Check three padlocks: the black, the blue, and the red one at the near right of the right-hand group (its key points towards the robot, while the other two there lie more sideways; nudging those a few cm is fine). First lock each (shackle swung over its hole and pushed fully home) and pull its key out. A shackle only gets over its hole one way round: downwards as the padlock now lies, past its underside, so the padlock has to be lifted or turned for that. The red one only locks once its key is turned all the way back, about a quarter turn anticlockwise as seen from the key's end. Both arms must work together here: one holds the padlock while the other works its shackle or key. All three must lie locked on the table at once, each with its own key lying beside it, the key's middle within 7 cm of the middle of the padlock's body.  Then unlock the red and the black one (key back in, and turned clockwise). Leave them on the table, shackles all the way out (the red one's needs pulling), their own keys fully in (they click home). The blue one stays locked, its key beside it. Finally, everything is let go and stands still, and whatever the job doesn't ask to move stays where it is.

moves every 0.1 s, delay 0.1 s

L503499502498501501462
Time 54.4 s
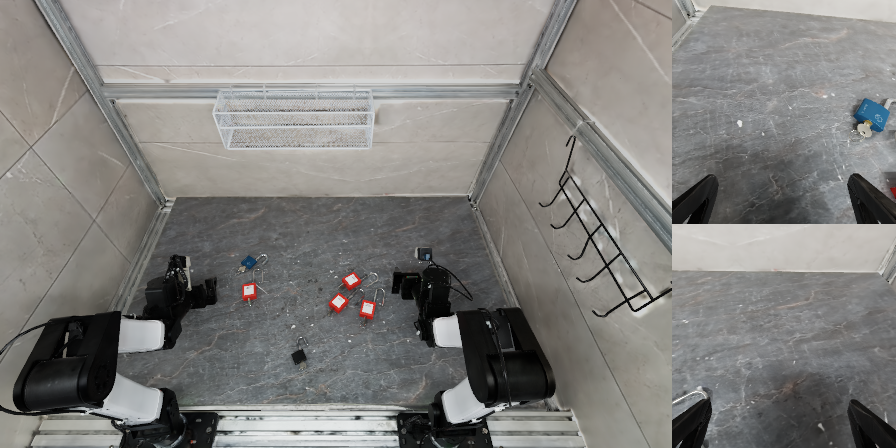C550 R553700375498542591600501502095 L398707369498554584600493507095

L506497504496503501462
L511493510491506503480
L517485517488509505500
L522481520485512507500
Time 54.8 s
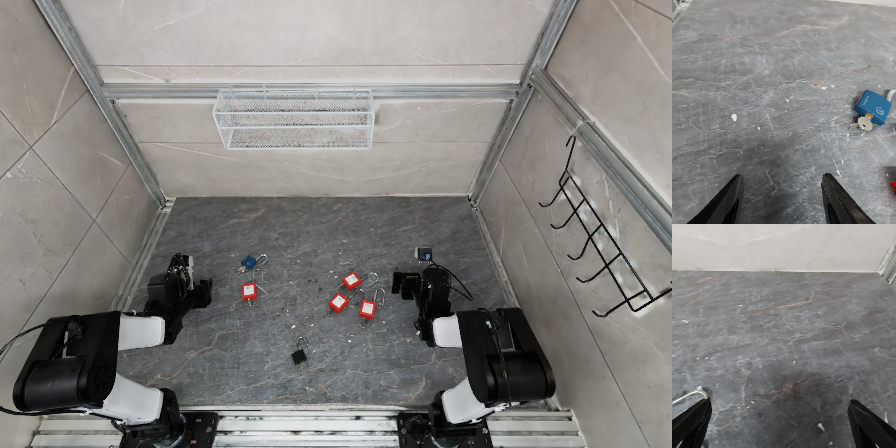C550 R553700375498542591600501502095 L400707371500561579600494504058

L525484516480514508500
L525493510476514509500
L525501507473514509500
L525510503470514510500
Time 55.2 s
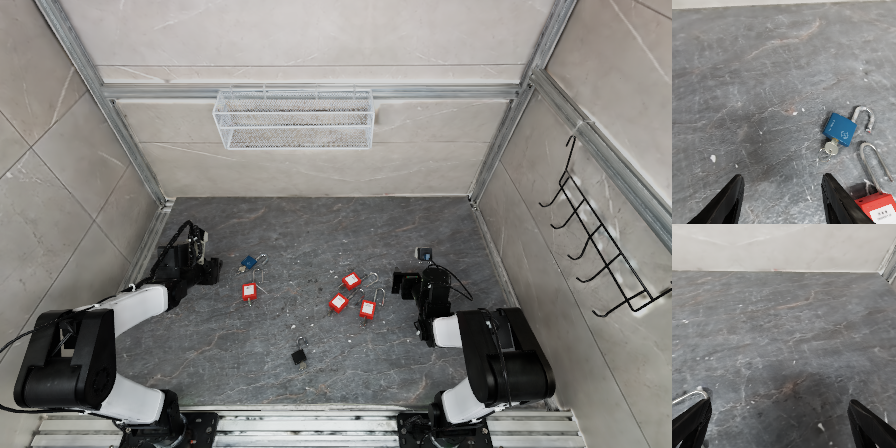C550 R553700375498542591600501502095 L408698381507571570600500490058

L524512500469515510500
L524510500470515510500
L523509500471515510500
L523511499471515510500
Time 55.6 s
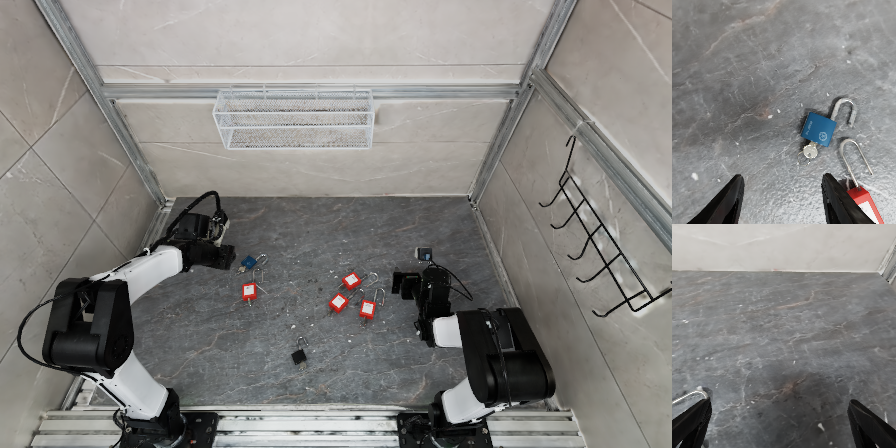C550 R553700375498542591600501502095 L417699387508587549597505476058

L522512497471515510500
L520513495472515510500
L517512492474514509500
L513511489477512508500
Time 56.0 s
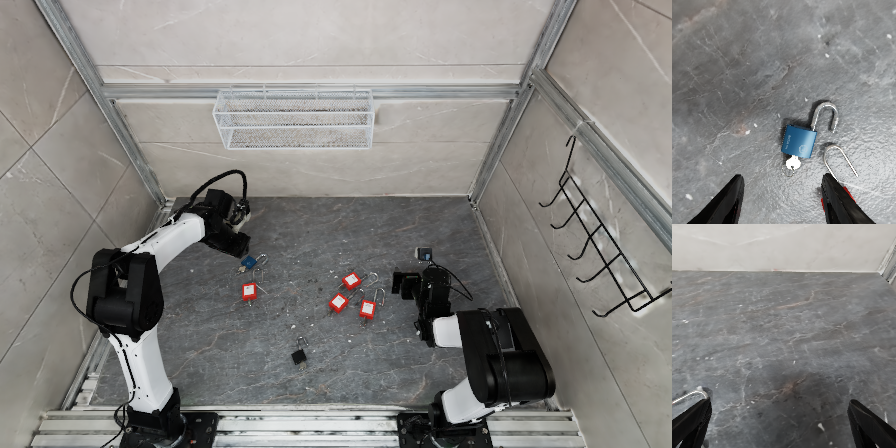C550 R553700375498542591600501502095 L425701393507596528592505461058

L510509487479510507500
L508508486481508506500
L506506487484507505500
L505506487485507505500
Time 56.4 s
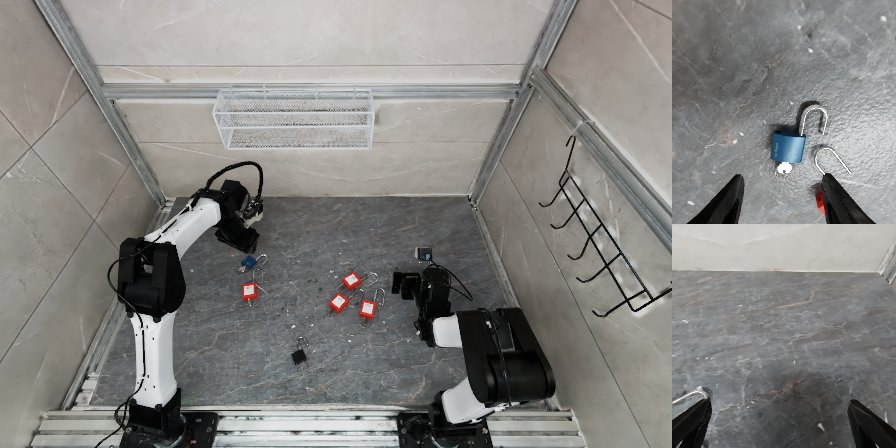C550 R553700375498542591600501502095 L428702395504599515589504454058

L505505487487506504500
L505505489487506504500
L506505489487506504500
L504505489488505504500
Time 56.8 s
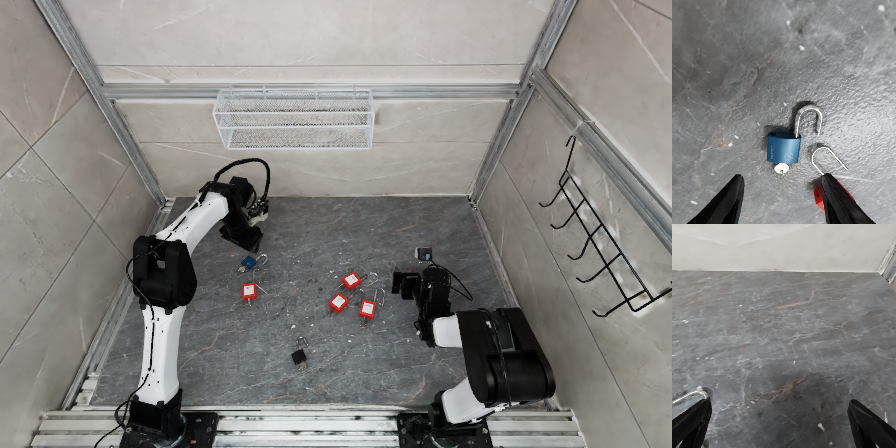C550 R553700375498542591600501502095 L430703396502600508587503450058

L502505486490504503500
L500504483491503503500
L499502485493503502500
L500502488494502502500
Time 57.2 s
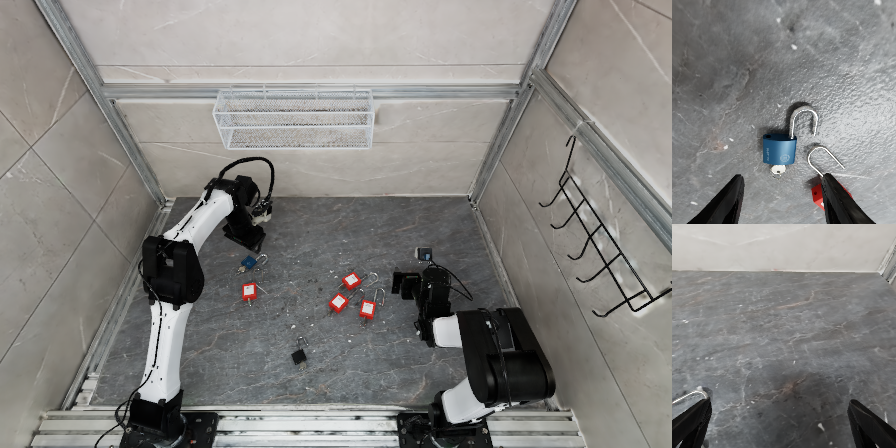C550 R553700375498542591600501502095 L431704395501600503586501448058

L500502490495502501500
L501502492496502501500
L500502494497501501500
L500502497
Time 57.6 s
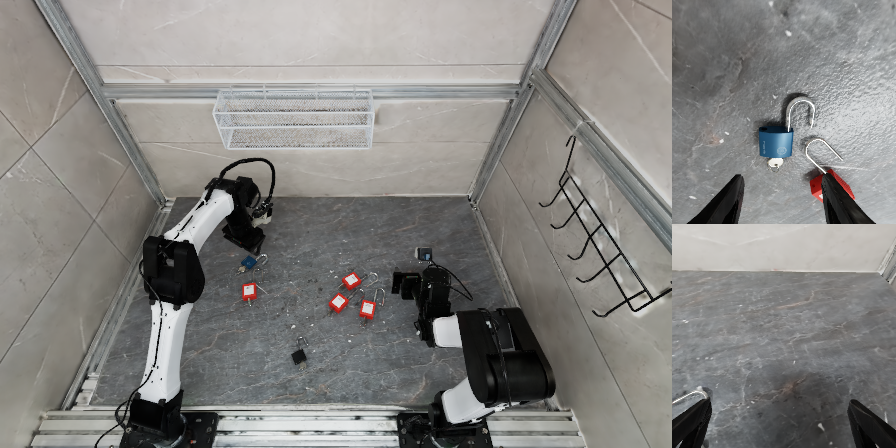C550 R553700375498542591600501502095 L431704393499600500585500447058

hold
hold
hold
hold
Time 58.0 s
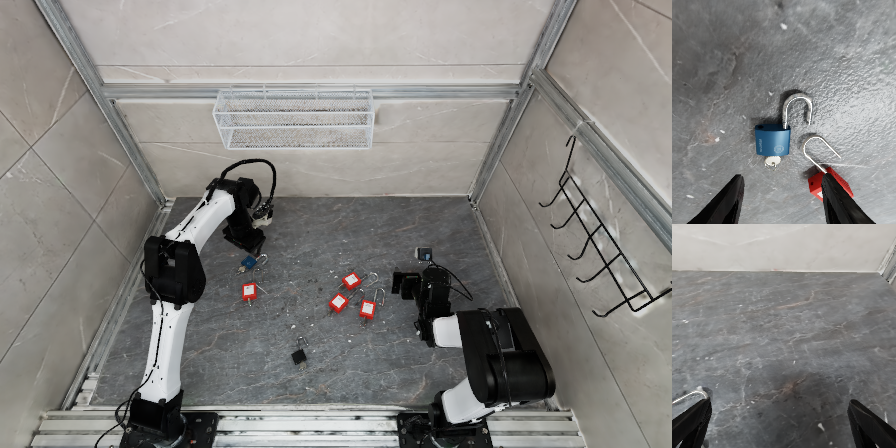C550 R553700375498542591600501502095 L431704393499600499585500447058

L497505501
L494510502501501500500
L491519502
L489524502
L489522504502501499500
L490517507503501499500
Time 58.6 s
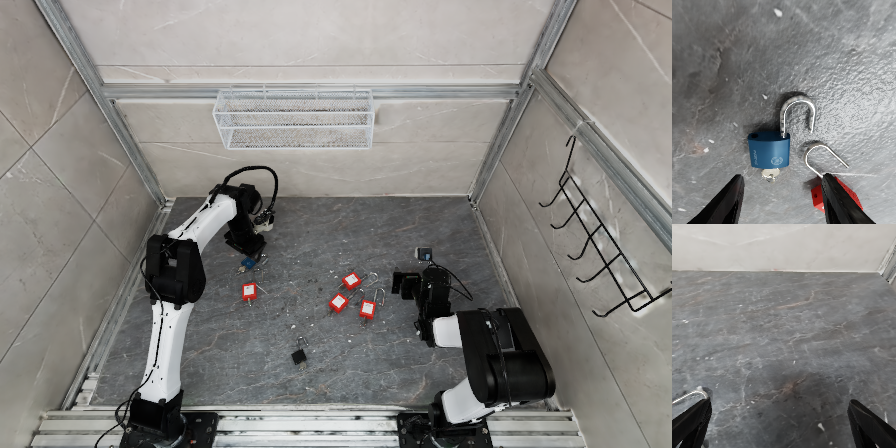C550 R553700375498542591600501502095 L430711392499600497583499445058

L492514506503500499500
L494511505
L495512503
L495510502
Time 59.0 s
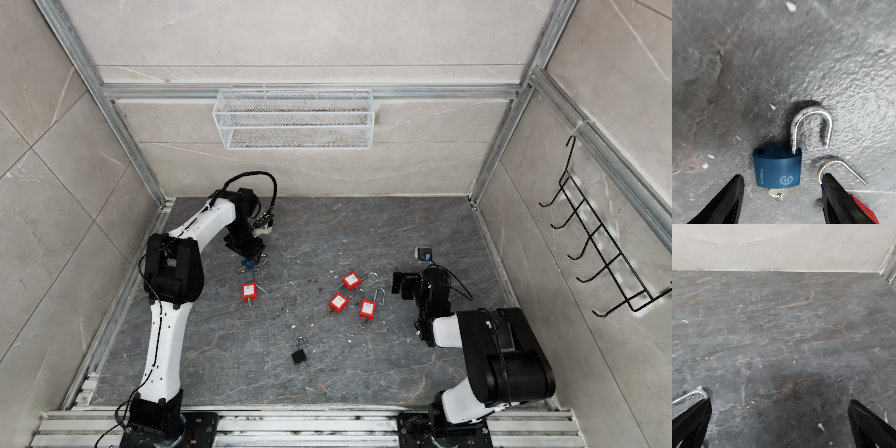C550 R553700375498542591600501502095 L429715393499600499583500444058

L495511502
L495512501
L495513500
L495511499
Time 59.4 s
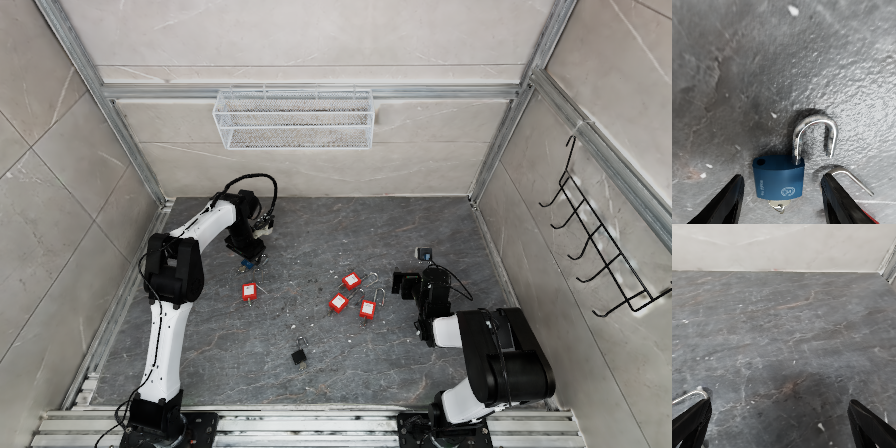C550 R553700375498542591600501502095 L429717394499600500583501444058

L495509499
L495508499
L495507498
L494507498
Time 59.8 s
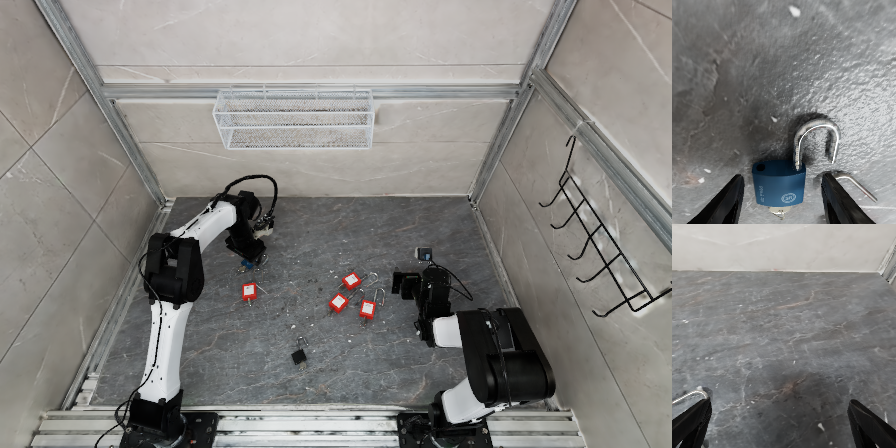C550 R553700375498542591600501502095 L429717394499600500583501444058

L494507498
L495505498
L497502500
hold
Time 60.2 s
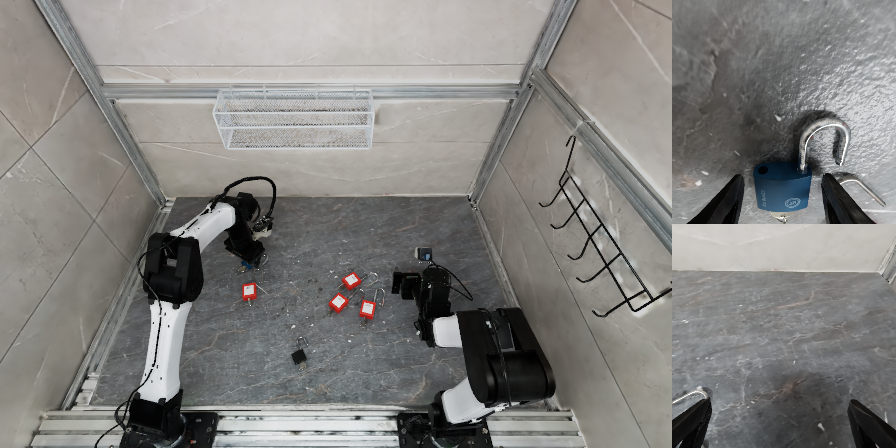C550 R553700375498542591600501502095 L428719393499600500583501445058

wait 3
L500502499
L501506499
L501507500
L501507500
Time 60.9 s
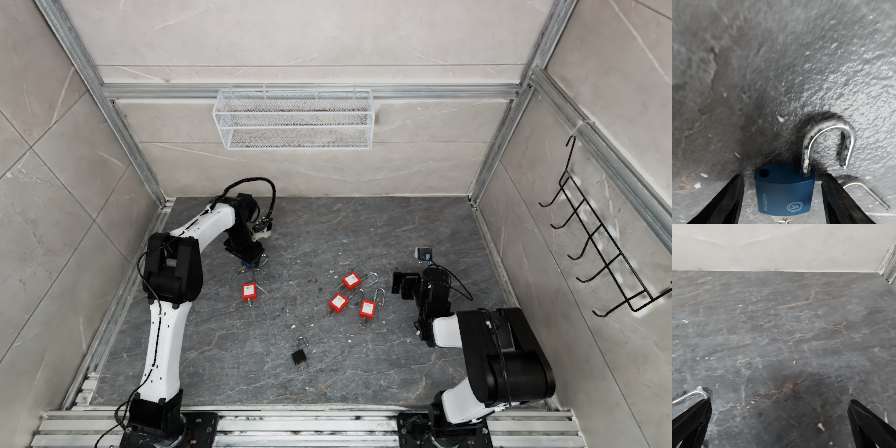C550 R553700375498542591600501502095 L427720393499600499583500445058

L501506501
L501504500
L501504500500500500460
L501503500500500500460
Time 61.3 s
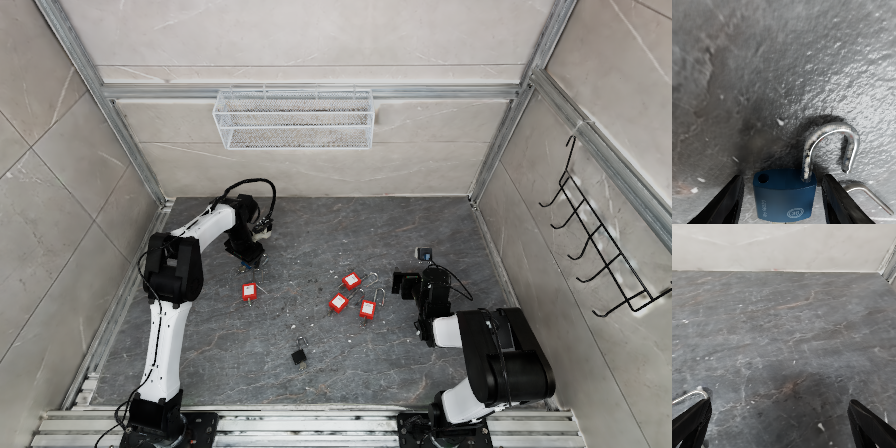C550 R553700375498542591600501502095 L428720393499600500583501445039

L501503500500500500461
L501503499500500500463
L501503499500500500463
L501503499500500500463
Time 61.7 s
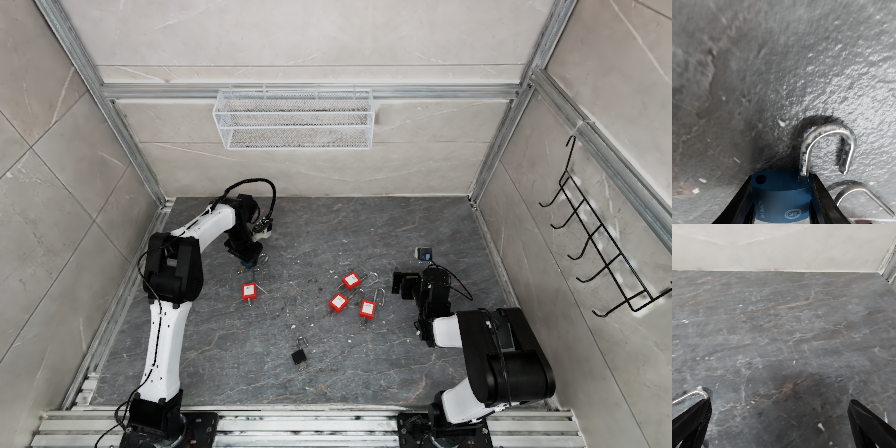C550 R553700375498542590600501502095 L427720393499600500583501445037

L501503499
L501502499
L501502499
L501502499
L500500500
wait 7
L500492500
L500485500
L501470499501500499490
L503456499
L504452501504500498490
L513449497510501493490
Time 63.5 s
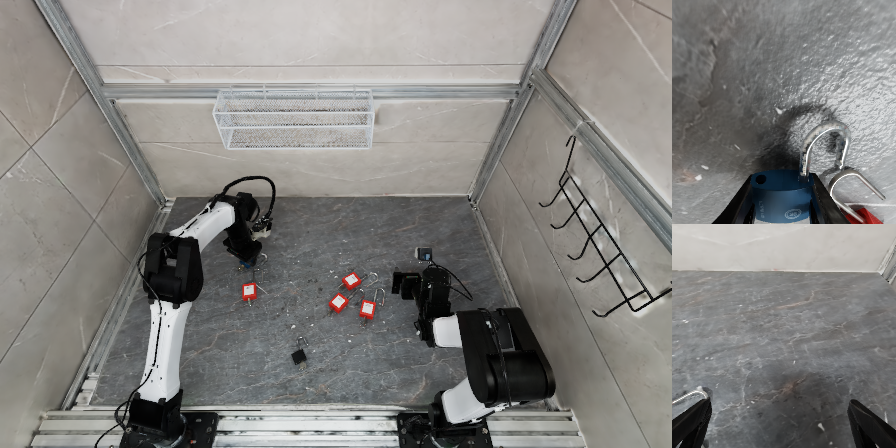C550 R553700375498542590600501502095 L427716393499600498583500445037

L522447490516502488490
L530444488522502483490
L537441496528503480490
L543445504531503478490
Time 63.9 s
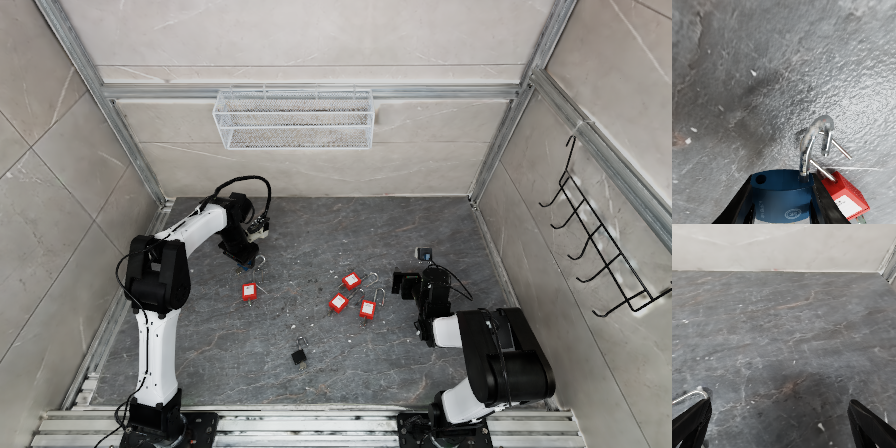C550 R553700375498542590600501502095 L430708384508599506582497444037

L545450506532503478490
L544452506531502477490
L544450507531502477490
R494495497500498500460 L545445509532502476490
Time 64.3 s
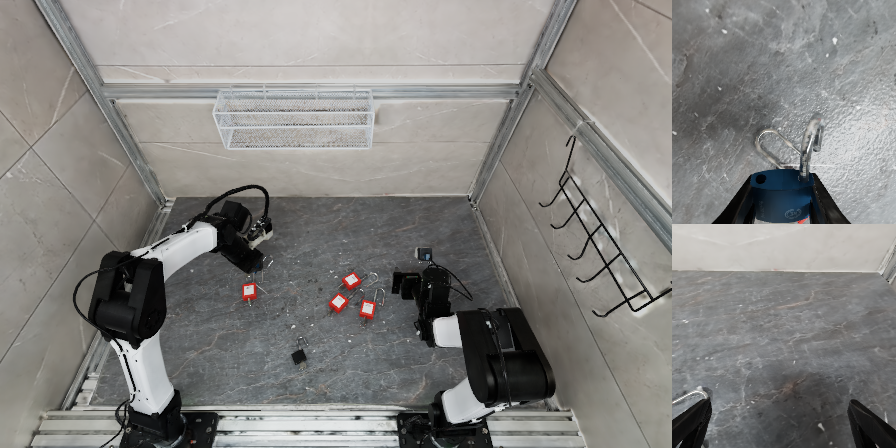C550 R553700375498542590600501502095 L440703379524594525580496441037

R488491495501496500460 L545441509533502475490
R478481490501492500460 L543441509532502476490
R470473487502489501466 L540441509531502477490
R471474485502488501476 L536443511529502479490
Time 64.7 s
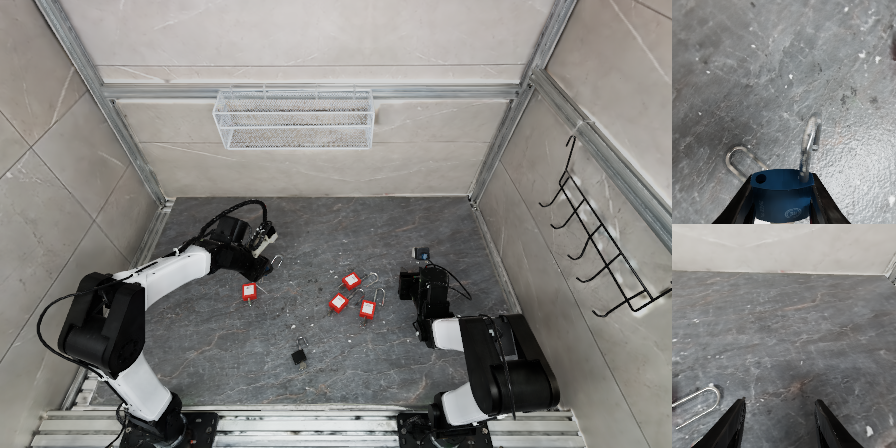C550 R548695373493541591600501507030 L449698375538582542579495438037

R470477484500488500492 L533444510527502480490
R469481483499487499500 L532444510526502480490
R465478482499486499500 L532442508527502480490
R474480488500489500500 L527445508524502483490
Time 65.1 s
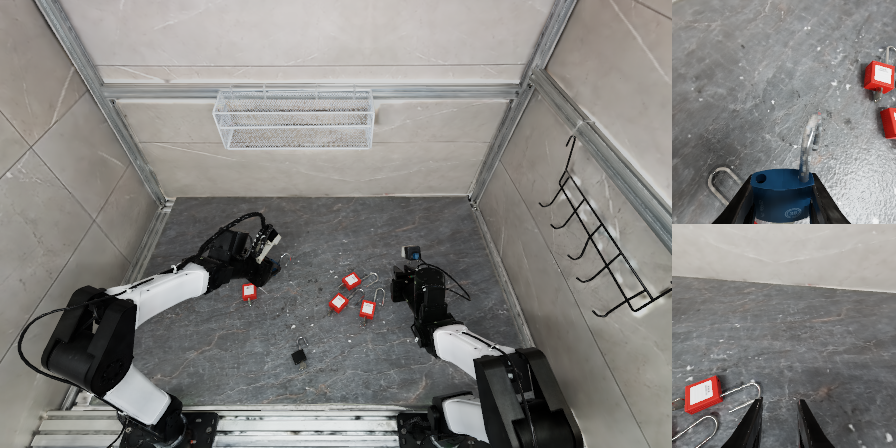C550 R538688368480540590598502521023 L455695373547571552578495437037

R474477489501490500500 L527443507524502482490
R472476488501489499500 L527440507525502482490
R465472485501487499500 L529440503526502481490
R474474489502490500500 L526442504524502483490
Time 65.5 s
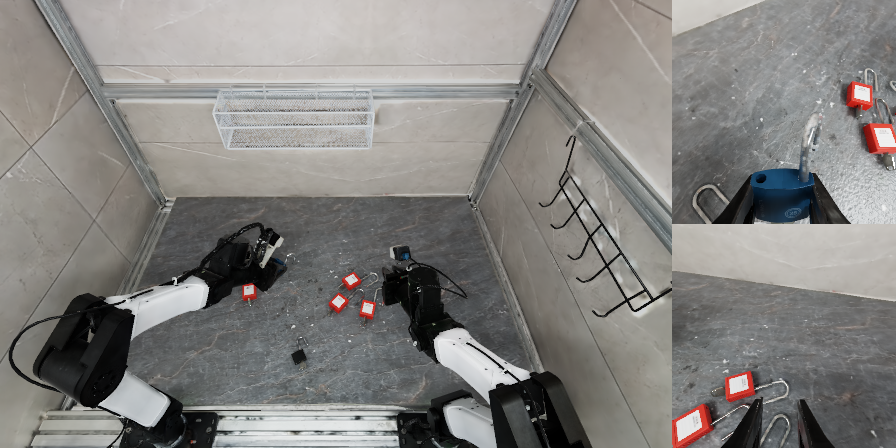C550 R529682364470539587595502532023 L460692371554561558576494435037

R475474489502490500500 L525440505525501482490
R474476487501489500500 L523437506526501481490
R467470484501487500500 L525436502527501480490
R474472488502489500500 L521437504525501482490
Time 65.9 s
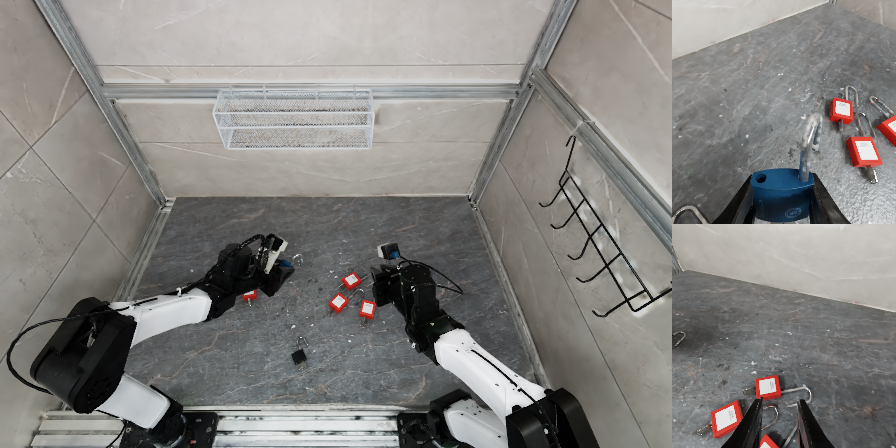C550 R520676360460538583590503542023 L465690369560551562574494433037

R474472488503490500500 L521434503526500481490
R473474486502489500500 L521432502526500480490
R467470483502487500500 L523433499527500479490
R476471488503490500500 L519437500524500481490
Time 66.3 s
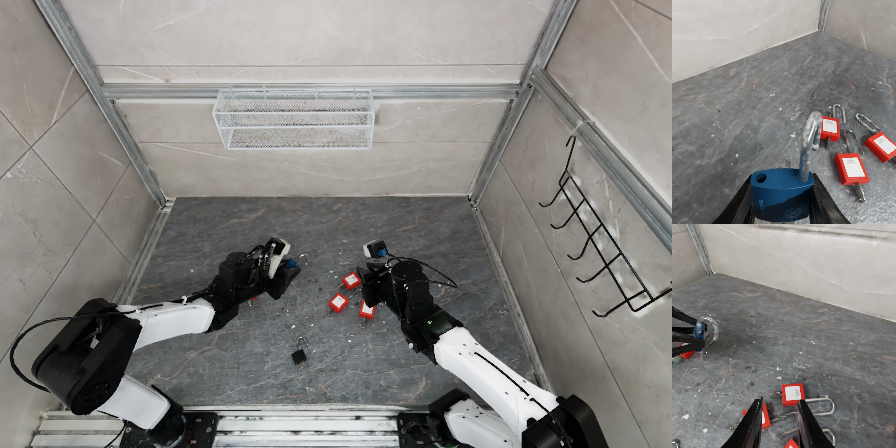C550 R511669356450538578585503553023 L470685367564538567573496432037

R476469488503490501500 L518438501524500482490
R473471487503489500500 L517442500523500482490
R467468484503487500500 L518446498522500482490
R474473488503490501500 L514450497520500483490
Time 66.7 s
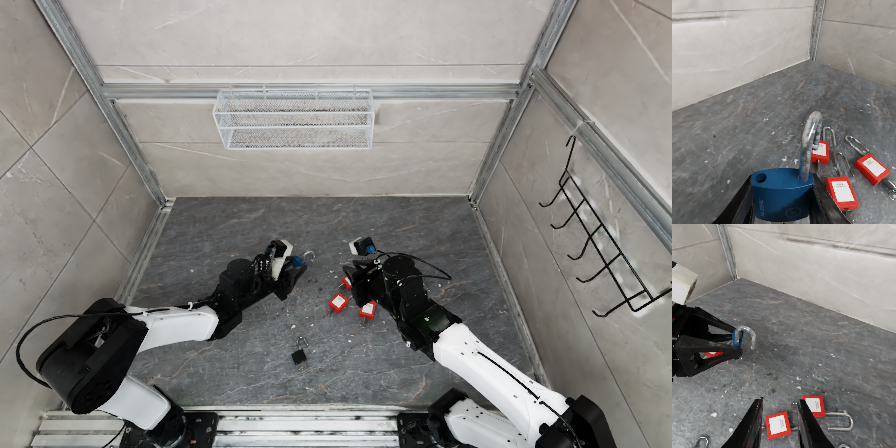C550 R502660352441535573578502562023 L475680366568525570572498431037

R476481494502492500500 L511450499518500484490
R477489498501493499500 L508450500517500485490
R475490499501493499500 L507451500516500486490
R478487499502493500500 L507455498515500487490
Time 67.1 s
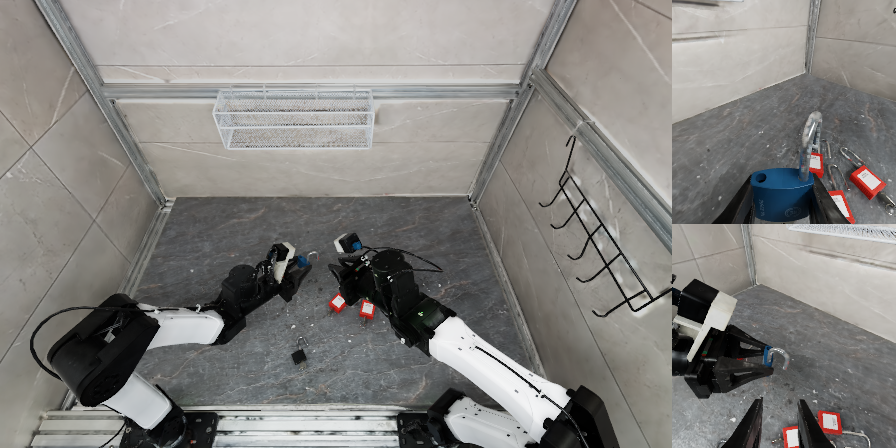C550 R494657351436535568573502568023 L477677366569517571572499430037

R482485499503495501500 L506458498514500488490
R487486500503496501500 L506460498512500489490
R489489502502497501500 L504461499512500489490
R491492504502498501500 L504461499511500489490
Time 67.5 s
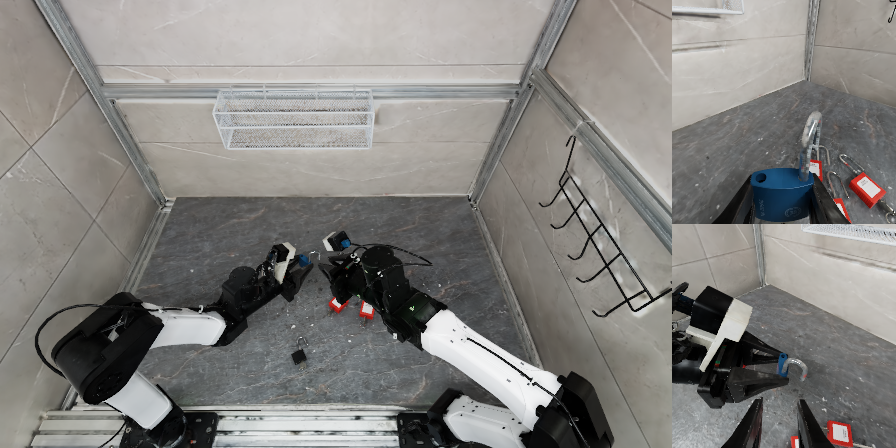C550 R490656351433535566570501571023 L478676366569514571572499430037

R490493506 L504462499511500490490
R490493506503499501500 L503463498510500490490
R489489507504499502500 L503465499510501491490
R491486506505499503500 L501468499509500492490
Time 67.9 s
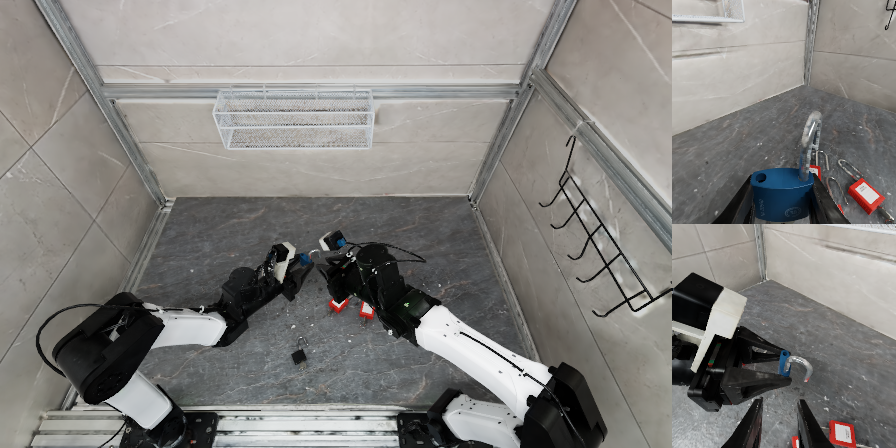C550 R489659352434538564570502571023 L479674365569510571572499430037

R493483505505499504500 L501473500508500493490
R495483504505499504500 L500478500506500495490
R495483503505499503500 L500483500504500497490
R495484503505499503500 L500489500503500498490
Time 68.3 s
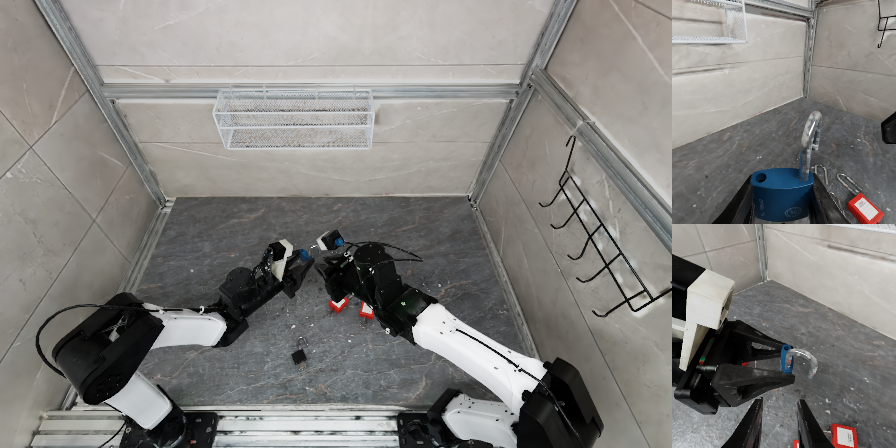C550 R488659352433538564570502572023 L479668365570502572572499430037

R495484503504499503500 L501494501
R496486502504499503500 L501499501
R497491501503500502500 L501501501
R499497500 L501502501
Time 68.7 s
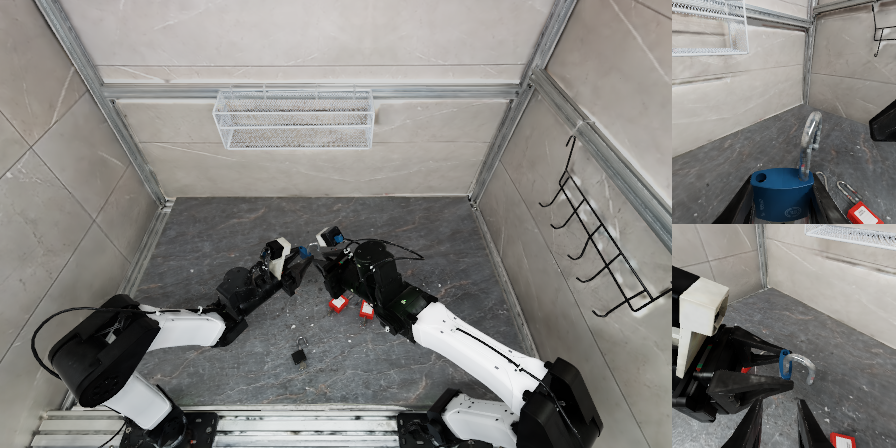C550 R487655353432533565569501572023 L479666365570500572572499430037

L501503501
L501503501
R501502500 L501504501
R501502500 L500504500
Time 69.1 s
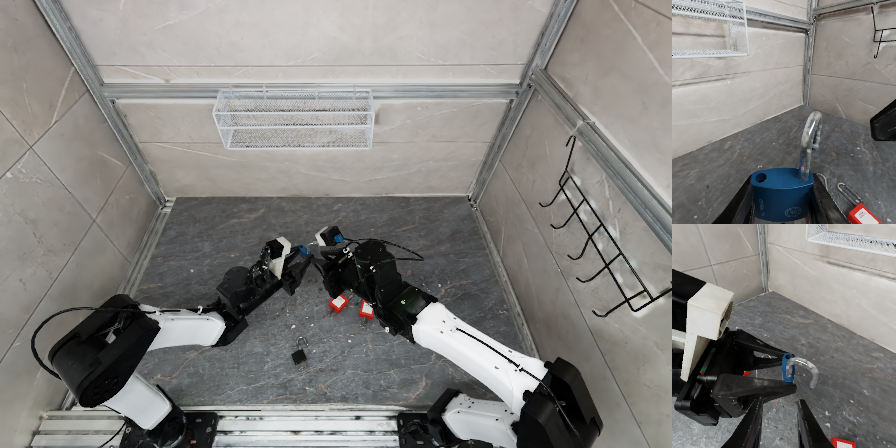C550 R486654353431532565569501572023 L479666365570499572572499430037

R501502500 L500505500
R501502500 L500505500
R501502500 L500505500
R501502500 L500505500
R501502500 L500505500
R500502500 L500505500
R500502500 L500505500
L500505500
L500504500
R501502500 L500504500
L500502500
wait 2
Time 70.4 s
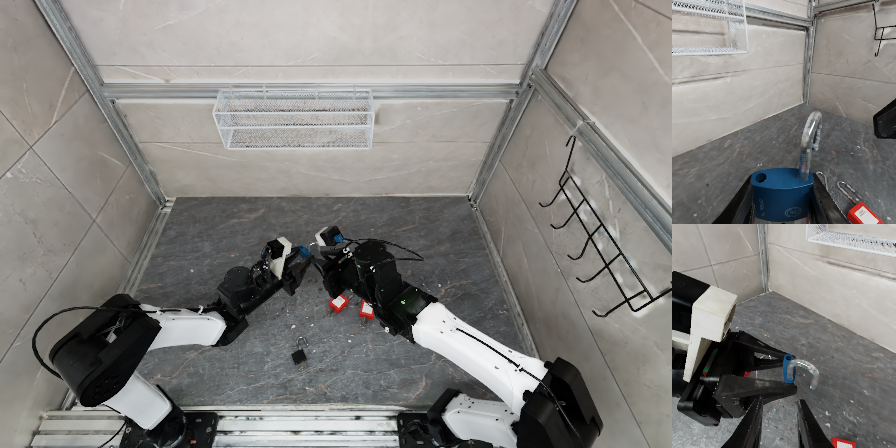C550 R486654353432532565569501572023 L479667365570500572572499430037

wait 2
R498503505
R496503510
R493504517499499499500
R489501521
R486491521
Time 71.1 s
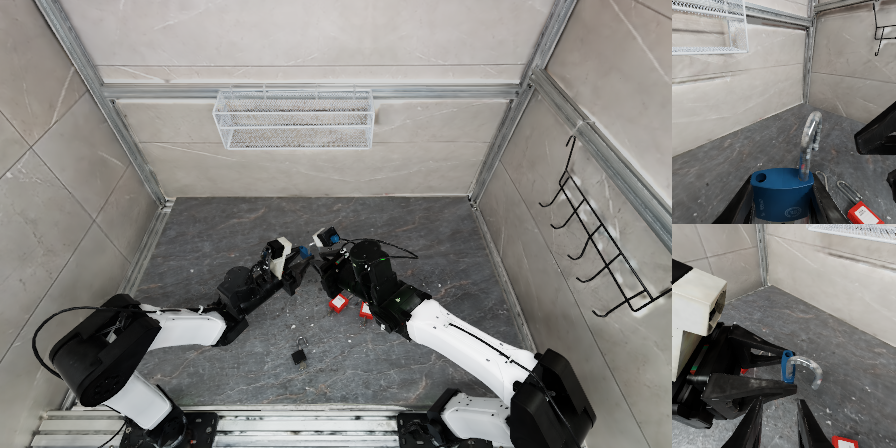C550 R485660356433537565570501572023 L479667365570500572572499430037

R484484518504498503500
R485482514504498503500
R486484512504498503500
R488485510503498503500
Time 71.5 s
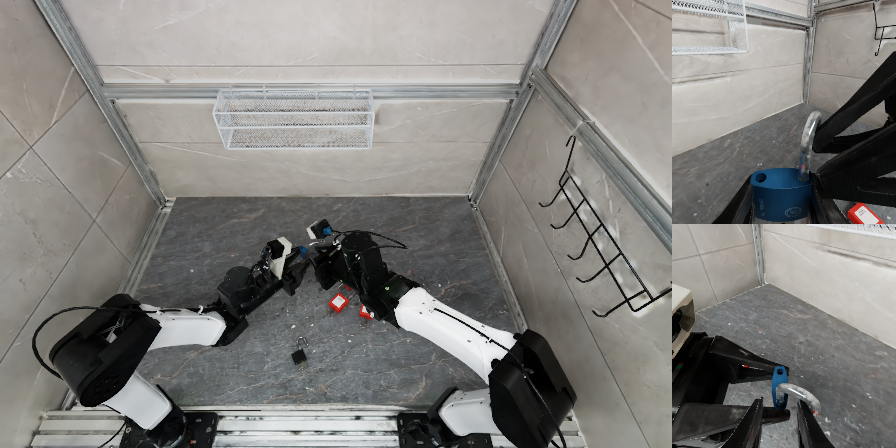C550 R482659361433537565570500572022 L479667366570500572572499430037

R489486510503499503500
R489486510503499503500
R491485508503499503500
R491485507503499503500
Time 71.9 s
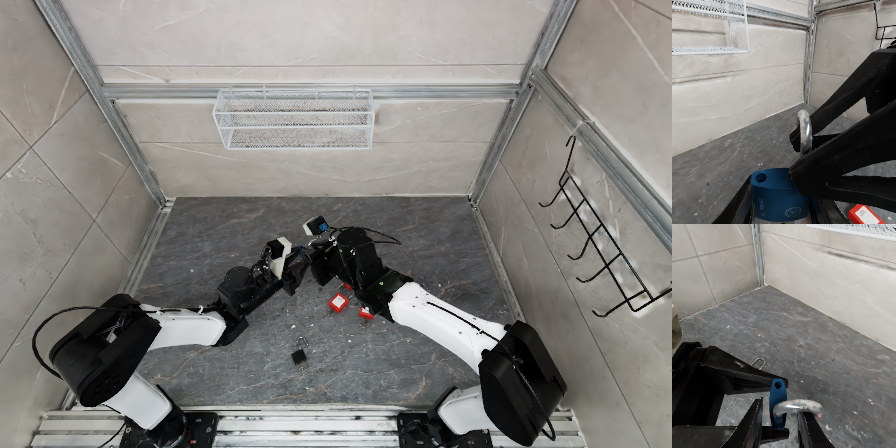C550 R480660364433537565570500572022 L479667366569500572572499431037

R491485507502499503500
R491486507502499503500
R492486506502499503500
R494486504502499502500
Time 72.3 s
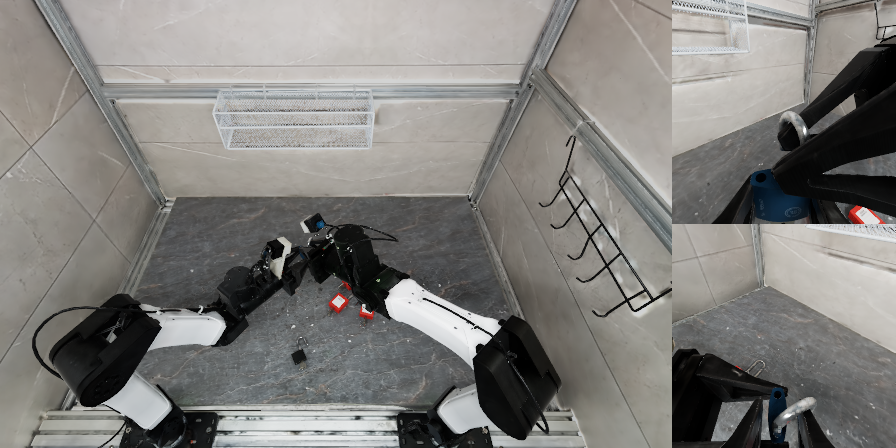C550 R479659365433536565570500572022 L479667366569500572572499431037

R495486503502499502500
R495486503502499503500
R496486503502499503500
R496487503502499503500
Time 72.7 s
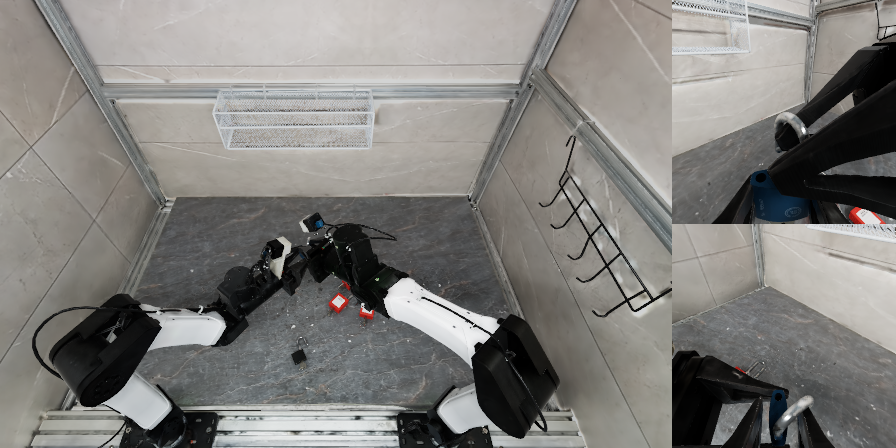C550 R478659365433537565569500572022 L479666366569500573573499431037

R497487502503499502500
R498489502503499502500 L501502498
R499490502503500502500 L502503498
R499491502502500502500 L502504498
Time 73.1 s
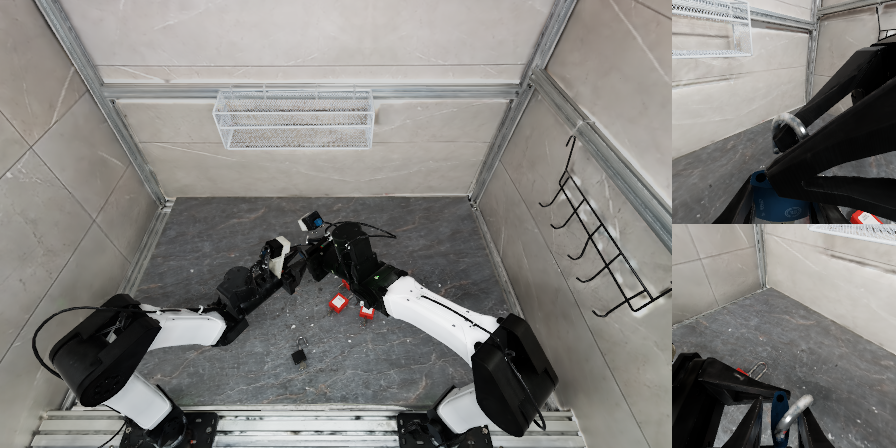C550 R477658365432536564569501573022 L479666366568499573573499432037

R499492502502500502500 L502504498
R499492502502500502500 L501504498
R499493501 L502505499
R499493501 L502505499
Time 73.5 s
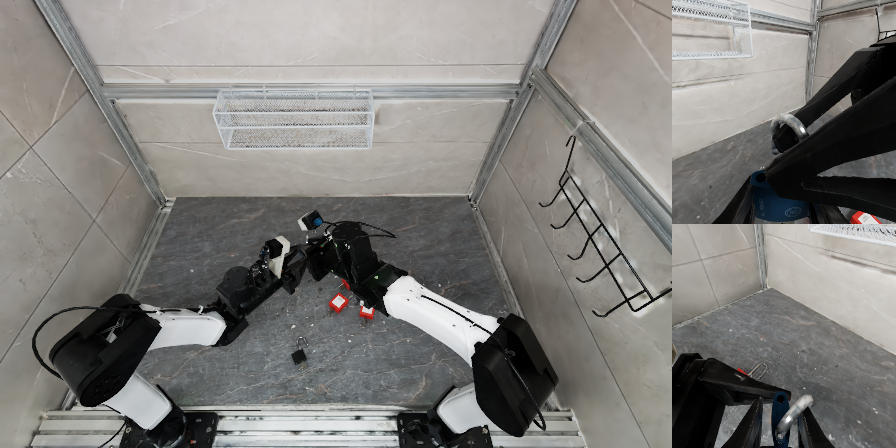C550 R477658365432536564569501573022 L479665366568498573573499432037

R499493501 L501505499
R499494501 L502505499
R499494501 L502505499
R499494501 L501505499
R499494501 L501505499
R499494501 L501505499
R500494501 L502504499
R500494501 L501504499
R499494501 L501504499
R499494501 L501504499
R499494501 L501504499
R500495501502500501477 L501504499
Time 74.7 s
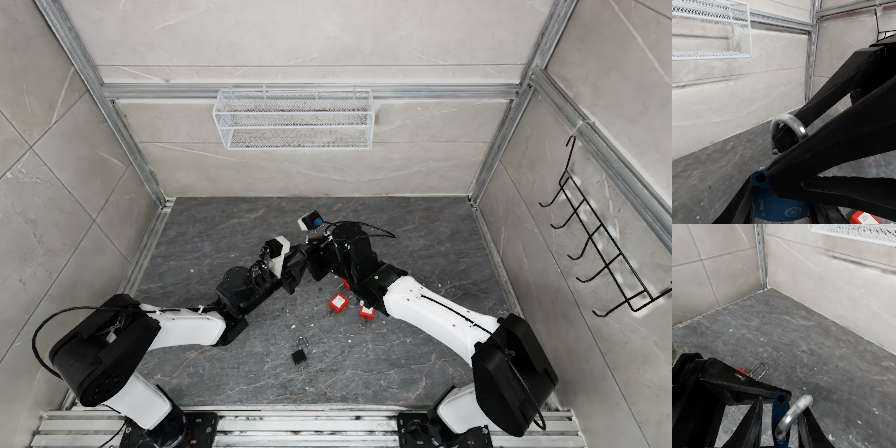C550 R477658365432536564569501573022 L479665366569498573573499431037

R499495501502500501477 L501504499
R499496500502499501491 L501505499
R500496501502501500494 L500506499
R500496501502501500495 L500506499
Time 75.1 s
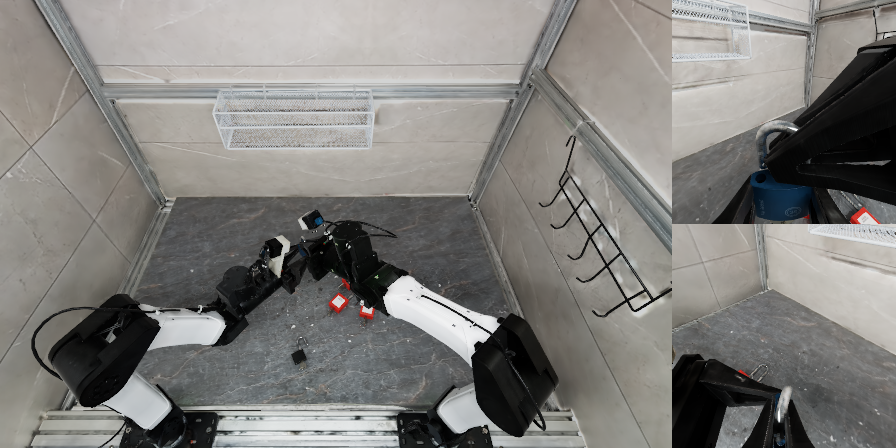C550 R477657365431536564568502573006 L479665366569498572572499431037

R501497502502501500495 L500506499
R501497502 L501506499
R500497501 L501506499
R501497501 L500506499
R501497501 L500506499
R501497501 L500506499
R501497501 L501507499
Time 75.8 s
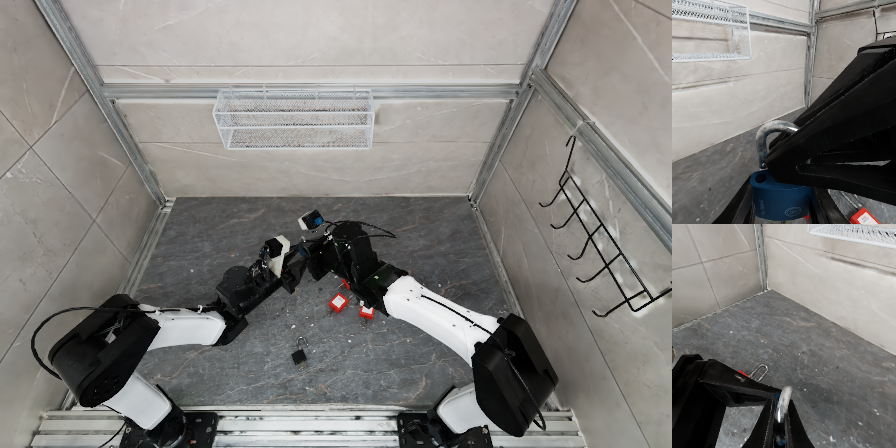C550 R477657365432535564569501573006 L479665366569498572572500431037

R501497501 L501507499
R501497501 L501506499
R501504501500500499495 L501506499
R501510501499500498495 L501507499
R503524499496500496495 L501507499
R505538497493500493495 L501506499
R507553494489499490495 L501506499
R510567490485498487495 L501507499
R510570489484498486495 L501506499
R510574486482496484495 L501503499
R511570486482496485495
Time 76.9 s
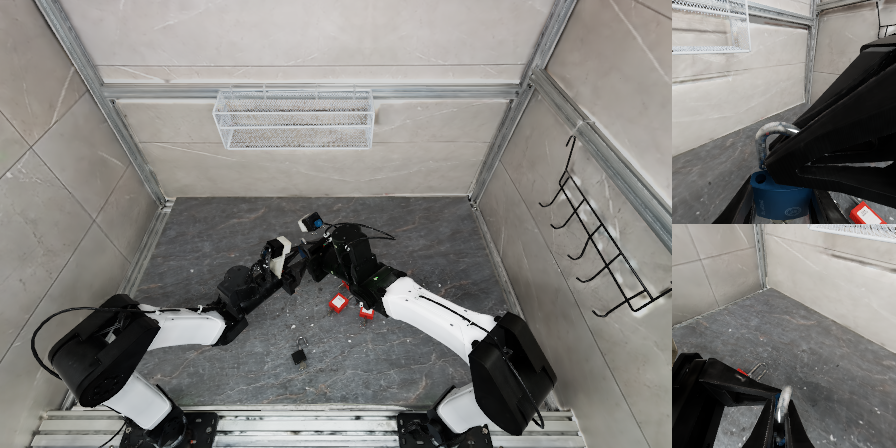C550 R477660365432536564569501573006 L479667366569502572572499431037

R512575483481495484495 L501497499
R513573483481496484495 L501496499
R513573483481496484495 L501495499
R513571483481496484495 L500494499
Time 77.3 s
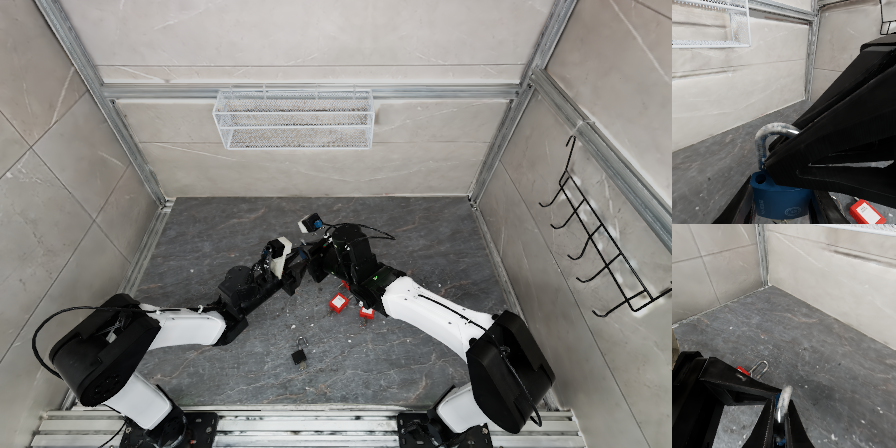C550 R477661365431537563568502573006 L479668366569503573573498431037

R513571483482497484495 L500493499503500499490
R513570483482497484495 L500493499
R513570483481498484495 L501493499
R513568484482499484495 L501492500503500498490
